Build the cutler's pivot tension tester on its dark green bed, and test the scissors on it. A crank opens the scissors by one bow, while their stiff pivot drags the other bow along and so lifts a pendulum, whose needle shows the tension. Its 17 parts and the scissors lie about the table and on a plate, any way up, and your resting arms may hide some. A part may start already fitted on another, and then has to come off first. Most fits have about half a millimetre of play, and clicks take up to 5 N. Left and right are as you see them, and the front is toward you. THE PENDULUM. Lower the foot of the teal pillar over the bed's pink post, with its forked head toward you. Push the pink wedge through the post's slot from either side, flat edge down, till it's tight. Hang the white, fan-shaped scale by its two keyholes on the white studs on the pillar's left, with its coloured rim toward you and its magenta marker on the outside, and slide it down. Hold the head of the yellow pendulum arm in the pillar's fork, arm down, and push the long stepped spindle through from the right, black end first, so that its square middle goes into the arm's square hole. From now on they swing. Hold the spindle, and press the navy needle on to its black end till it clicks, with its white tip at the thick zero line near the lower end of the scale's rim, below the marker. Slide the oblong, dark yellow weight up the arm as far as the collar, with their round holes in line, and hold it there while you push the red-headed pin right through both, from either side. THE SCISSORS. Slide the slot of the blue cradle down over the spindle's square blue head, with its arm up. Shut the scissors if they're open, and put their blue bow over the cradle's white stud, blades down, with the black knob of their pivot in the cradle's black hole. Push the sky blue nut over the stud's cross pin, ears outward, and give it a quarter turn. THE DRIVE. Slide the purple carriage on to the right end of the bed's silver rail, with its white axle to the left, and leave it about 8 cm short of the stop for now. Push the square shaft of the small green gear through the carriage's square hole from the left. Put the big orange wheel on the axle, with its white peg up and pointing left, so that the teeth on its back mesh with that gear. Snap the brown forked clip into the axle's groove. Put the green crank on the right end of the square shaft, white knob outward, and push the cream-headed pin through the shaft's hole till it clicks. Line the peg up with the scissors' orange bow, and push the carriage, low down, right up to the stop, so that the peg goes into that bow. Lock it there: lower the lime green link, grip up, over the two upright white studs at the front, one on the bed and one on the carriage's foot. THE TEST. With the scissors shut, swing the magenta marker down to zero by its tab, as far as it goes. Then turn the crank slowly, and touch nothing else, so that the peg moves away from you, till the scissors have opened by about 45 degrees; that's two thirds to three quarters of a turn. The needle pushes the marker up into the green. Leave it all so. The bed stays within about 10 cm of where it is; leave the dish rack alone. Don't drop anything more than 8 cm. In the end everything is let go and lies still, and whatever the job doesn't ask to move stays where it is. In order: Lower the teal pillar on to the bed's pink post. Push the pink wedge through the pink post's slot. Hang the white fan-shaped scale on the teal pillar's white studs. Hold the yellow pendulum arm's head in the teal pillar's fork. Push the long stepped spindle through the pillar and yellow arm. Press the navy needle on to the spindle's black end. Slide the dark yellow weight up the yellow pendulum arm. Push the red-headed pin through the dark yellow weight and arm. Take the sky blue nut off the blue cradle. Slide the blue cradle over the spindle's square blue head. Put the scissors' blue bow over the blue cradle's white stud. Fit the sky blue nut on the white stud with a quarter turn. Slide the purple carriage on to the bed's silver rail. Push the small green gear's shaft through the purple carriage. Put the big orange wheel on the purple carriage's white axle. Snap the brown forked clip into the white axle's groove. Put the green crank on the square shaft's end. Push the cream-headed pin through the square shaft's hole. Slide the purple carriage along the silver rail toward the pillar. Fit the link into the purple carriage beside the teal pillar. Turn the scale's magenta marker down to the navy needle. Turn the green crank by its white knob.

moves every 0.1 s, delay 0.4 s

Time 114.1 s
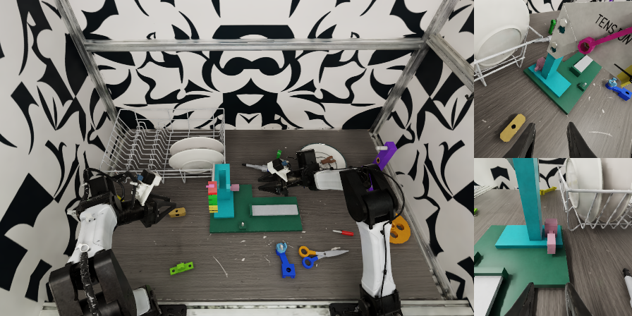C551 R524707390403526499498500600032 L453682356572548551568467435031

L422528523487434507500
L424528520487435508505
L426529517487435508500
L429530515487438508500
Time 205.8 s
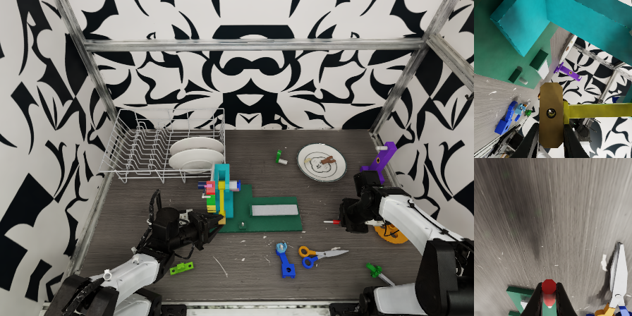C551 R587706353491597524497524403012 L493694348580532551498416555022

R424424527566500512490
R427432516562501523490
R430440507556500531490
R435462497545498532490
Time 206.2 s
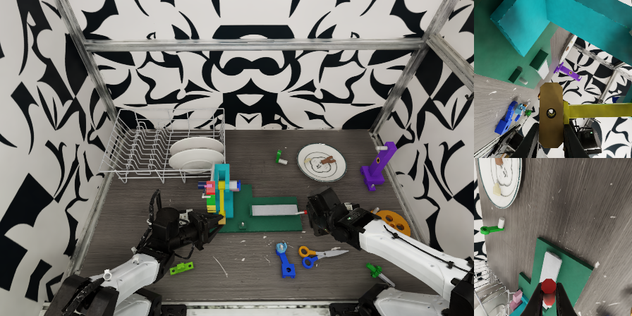C551 R562695358497575566523565427012 L493694348580532551498416555022

R434479487538495533490
R440495482529494528490
R447508480522494524490
R458509482516495520490
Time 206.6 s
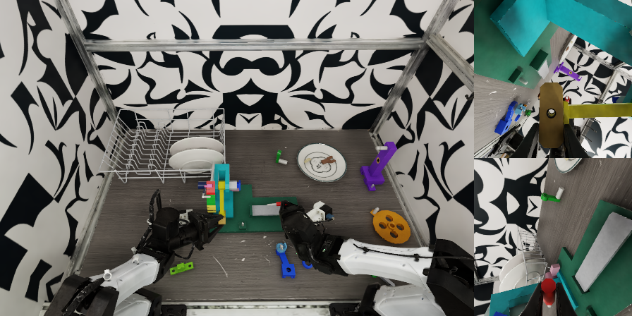C551 R540688360485537592521592466012 L493694348580532551498416555022

R469503487512498517490
R473480498510501517490
R470473502508501514490
R478478502506501510490
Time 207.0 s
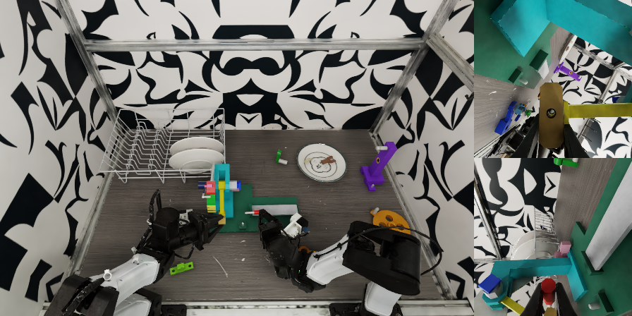C551 R522698355473518595513598485012 L493694348580532551498416555022

R489486502504501505490
R497492502503501503490
R498492502502501502490
R498492502502501503490
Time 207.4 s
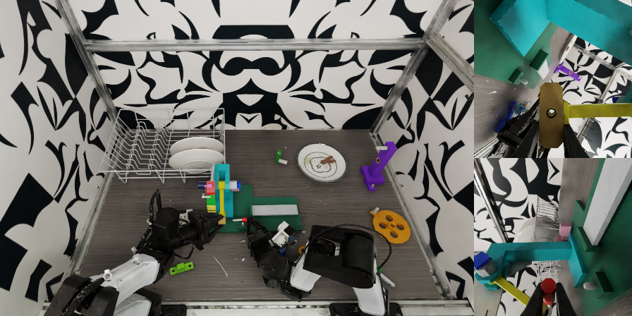C551 R513699352470509595504600491012 L493694348580532551498416555022

R498492502502501503490
R497492502502500503490
R497494502
R498497501
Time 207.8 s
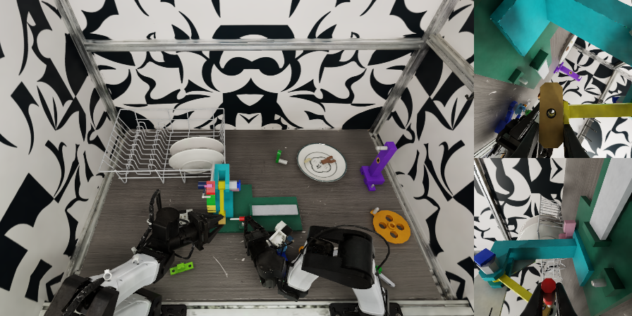C551 R512699352470508595502600492012 L493694348580532551498416555022

hold
hold
hold
hold
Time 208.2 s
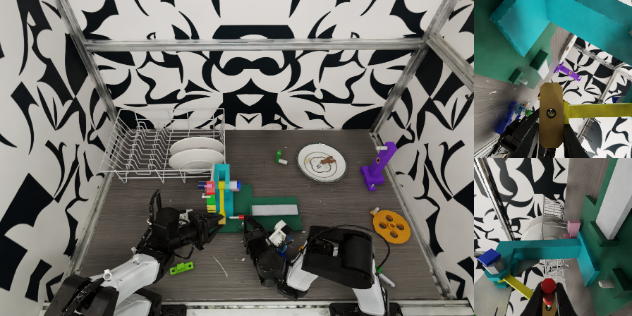C551 R512697352470506595500600494012 L493694348580532551498416555022

R498500500501500499490
R497499500
R494499500
R493499499
R494500499
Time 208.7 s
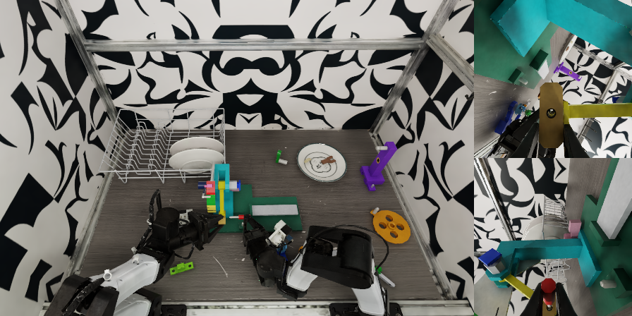C551 R512697352470505595500600494012 L493694348580532551498416555022

R497502498
R500503498
R500503498
R500503498
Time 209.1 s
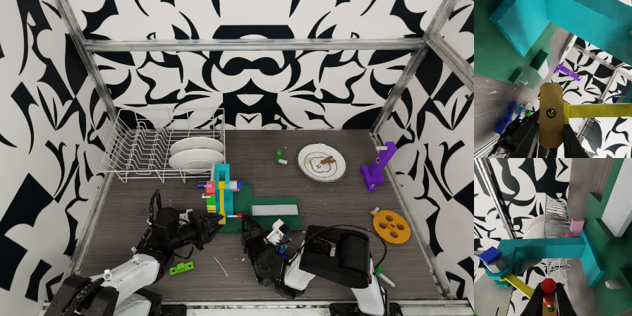C551 R510696353470504595499600495012 L493694348580532551498416555022

R500503498
R500503498
R501503499
R501502500
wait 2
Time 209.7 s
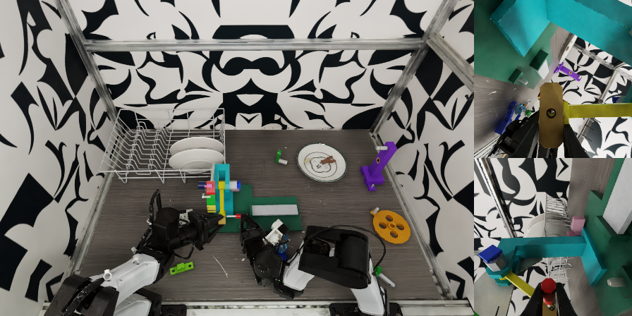C551 R509696353470504595499600496012 L493694348580532551498416555022

hold
hold
hold
R499500500
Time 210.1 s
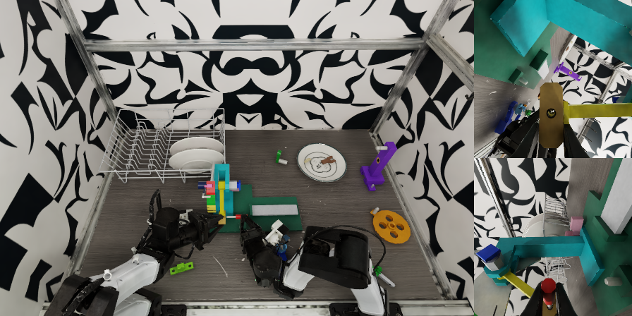C551 R509696352470505595500600495012 L493694348580532551498416555022

R498500500
R495500500
R492500500
R490499500
R490499499
R490500499
R491500500
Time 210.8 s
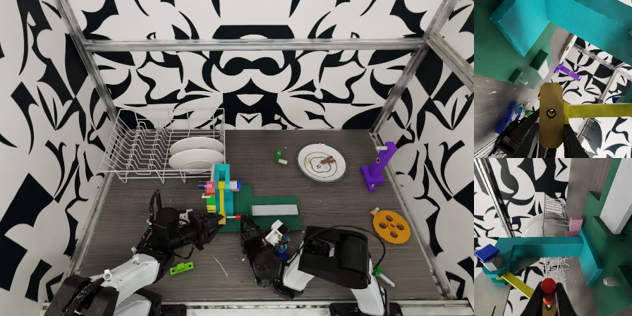C551 R509697353471505595501600495012 L493694348580532551498416555022

R491500500
R491500500
R491500500
R490500499
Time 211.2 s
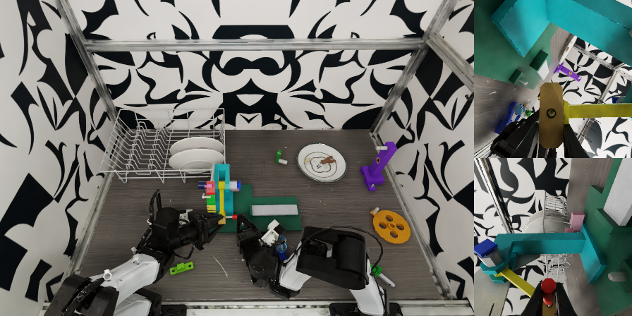C551 R506696352470505595501600495012 L493694348580532551498416555022

R490500499
R491500500
R491499499501499501490
R491499498501498501490
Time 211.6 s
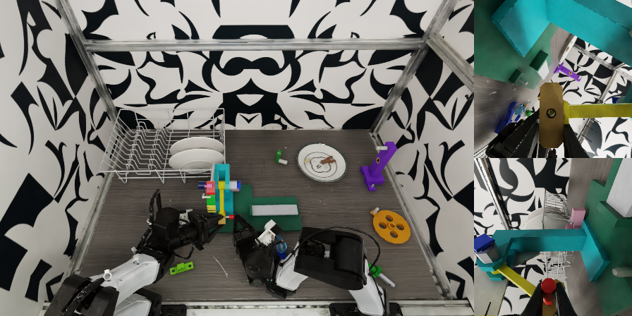C551 R504696352470505595501600495012 L493694348580532551498416555022

R491498497501497501490
R490497495500496501490
R487497494500494502490
R486496494500494502490
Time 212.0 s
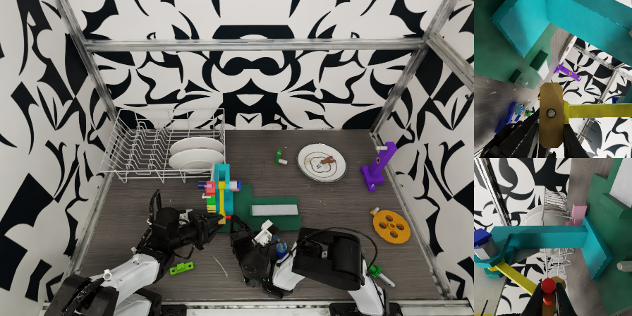C551 R501697352470505595501600495012 L493694348580532551498416555022

R484496493500492502490
R481495492500491503490
R479495491500490503490
R477494490500489503490
R474494489500488503490
R500500500500500500490
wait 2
R498500499
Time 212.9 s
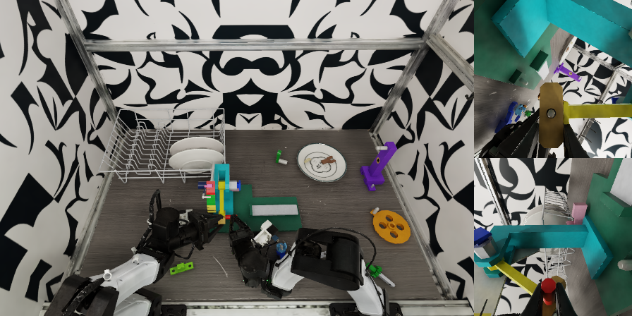C551 R501697352471504596501600496012 L492694348580532551498416555022

R498500499 L501499500500500500514
R498500499 L501499500500500500512
R498500499 L500499500500500500509
R498499499 L499504499
R498499499 L499504499
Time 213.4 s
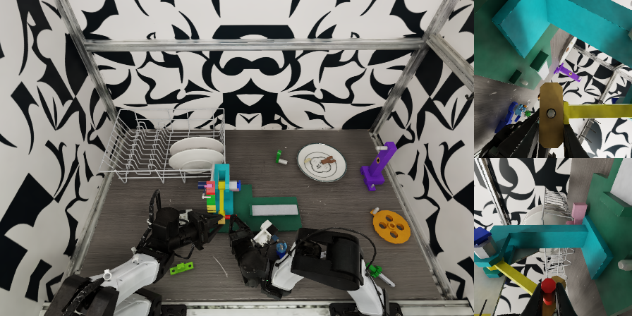C551 R501697352471505596501600496012 L492694348580532551498416555023

L500504498
L500504498
L499504499
L499504499
L499504499
L500504498
L500504499
L499504499
L499504499
L500503499
L500503498
L499503499
L499503499
L500503499
L500503499
L499503499
L499503499
L500503499
L500503499
L500503499
L499503499
L500503499
L499503499
L500503499
L499502499
L500502499
L500502499
L500502499
R499503505 L491505486495503501500
R498506510500499500490 L483508473491505502500
R498509516 L475503471494504502500
R498510520 L473501473496503503500
R498510522 L478504481500502508500
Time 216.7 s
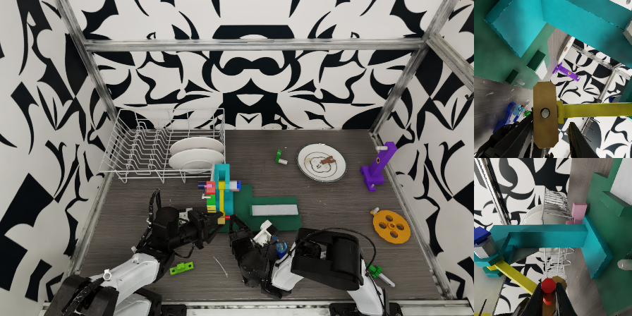C551 R501697352471505596501600496012 L492693348580531551498416554033

R498508522 L483507486503502513500
R498506522 L488504490506503516500
R498505523 L487497495510502517500
R498503523 L484493499512502520500
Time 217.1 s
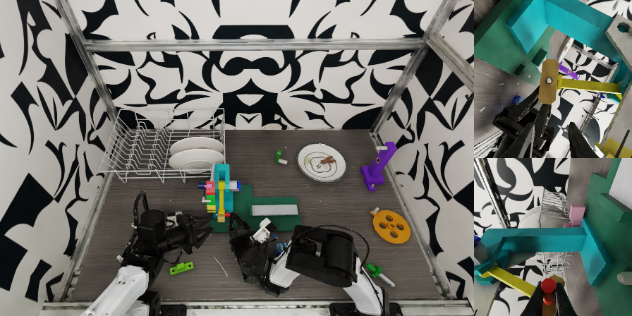C551 R501699356471504596500600496012 L484691344579532552499416554033

R497502524 L482492501513502522500
R497501517 L481491503514502526500
R497500511 L480491504515503528500
R498500507 L478489505516504532500
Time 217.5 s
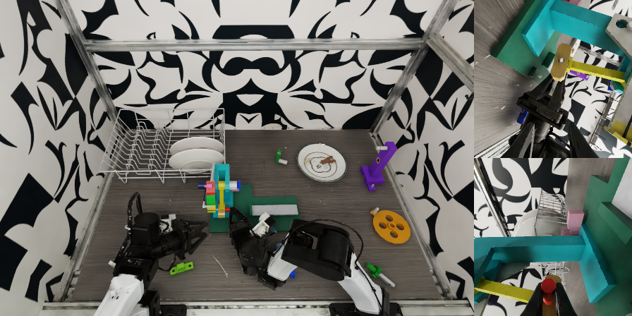C551 R500701362471504596500600495012 L481691340576539552512413549033

R499500505 L477487507517506535500
R499500505 L476484510518507538500
R499500504 L475484511517509540500
R499500503 L475485512515511543500
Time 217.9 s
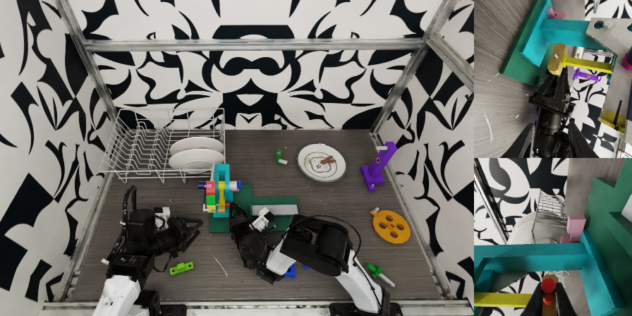C551 R500701366471504595500600495012 L476688341566549556536413534033

L475485512514513546500
L476483513513516549500
L474482514512518552500
L475482514510520551500
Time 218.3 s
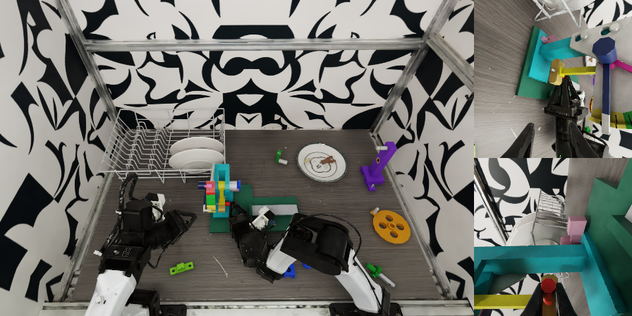C551 R500701367470505595501600495012 L470682344554558561562424518033

L476482513509520550500
L483484510507517540500
L490484508506514530500
L492488504504508519500
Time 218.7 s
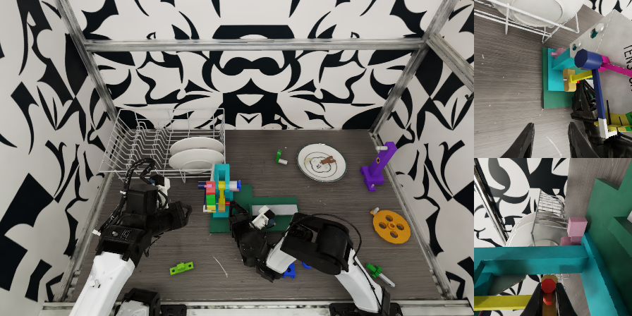C551 R500701368470505595501600495012 L466676348536570562590457496033

L493490503503504512500
L493493501502501507500
L495494501502500505500
L496493502502499503500
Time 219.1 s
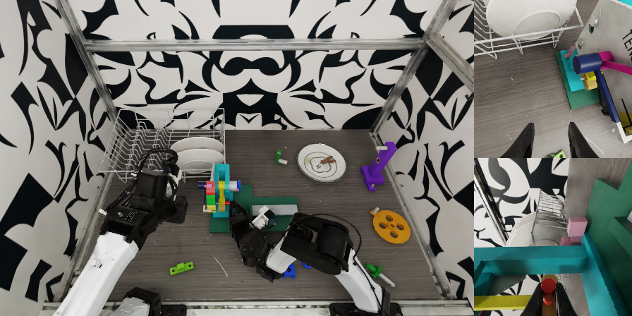C551 R500701368470505595501600495012 L463673352521577560597491477033

L497492502502499502500
L497493502
L498495501
hold
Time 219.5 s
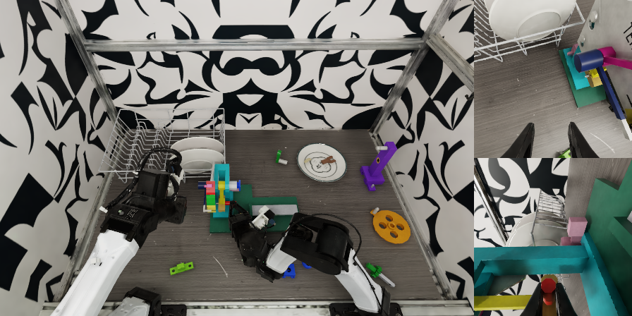C551 R500701368470505595501600495012 L462673352517578560597498475033

hold
hold
hold
R499500499500499500519
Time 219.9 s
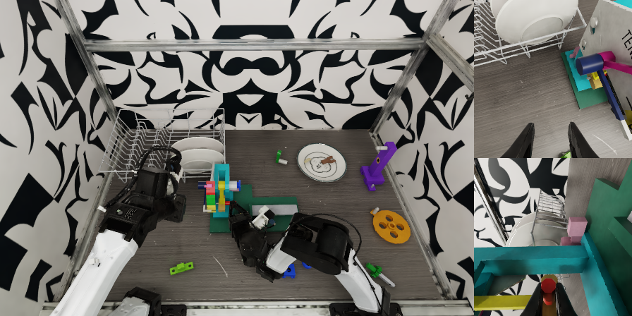C551 R500701368470505595501600495012 L462671352516577562597500475033

R499500499500499500519
R500500500500500500515
R508502501500505500500
R512503502500506500500
R512503502500506500500
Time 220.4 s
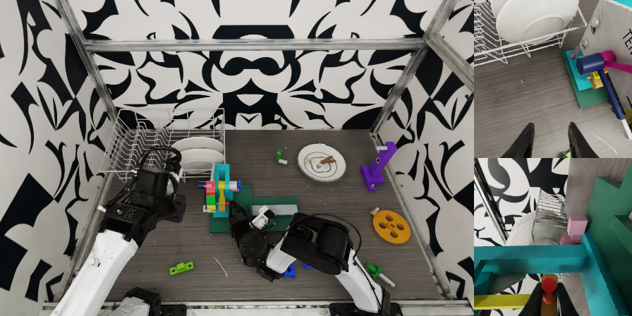C551 R498701367465504594501600496029 L462671352516577561597500475033

R511503502500506499500
R510504502500505499500
R507504501499503499500
R504504500
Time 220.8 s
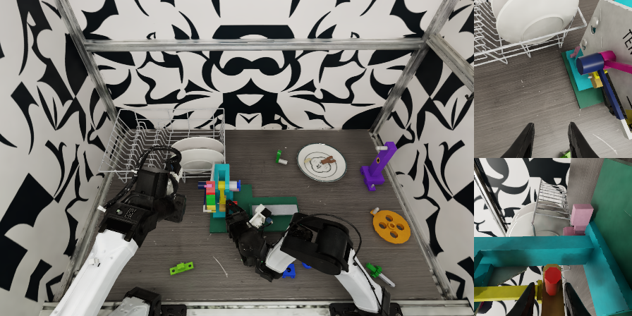C551 R497700367464504593501600496029 L462671352516577561597500475033

R502502500
hold
hold
hold
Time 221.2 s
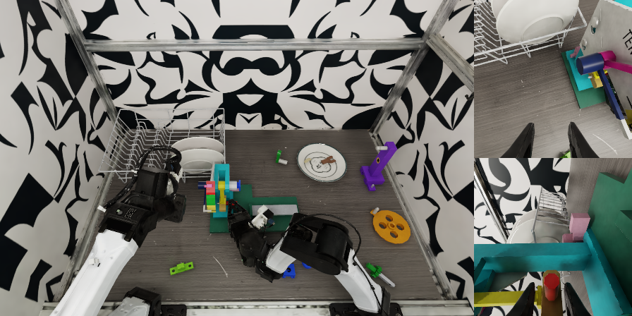C551 R499701367469504595501600496029 L462671352516577561597500475033

hold
R504498489500501501500
R510497477
R512496470500500501500
R510490471500499502500
R506486482499497500500
R504486490497495498500
